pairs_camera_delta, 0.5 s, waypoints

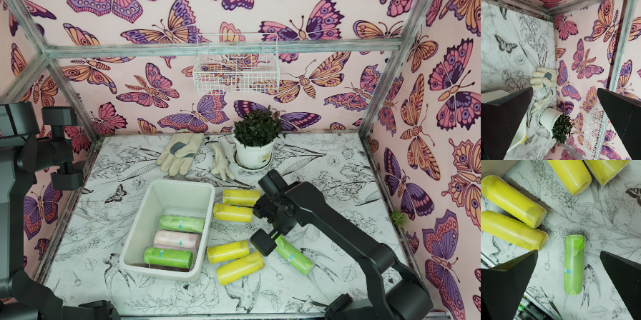R 101 207 807, -13 52 85, 71 -55 44, 80. L -393 -40 696, 1 -21 98, 1 -98 -21, 86. Camera 883, -1 -63 -77

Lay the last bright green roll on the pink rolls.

R: position x=+59 y=+47 z=+12 rotation rx=+0.5 ry=+0.5 rz=-0.7 grip=-1 | L: position x=+0 y=+0 z=+0 rotation rx=+0.0 ry=+0.0 rz=+0.1
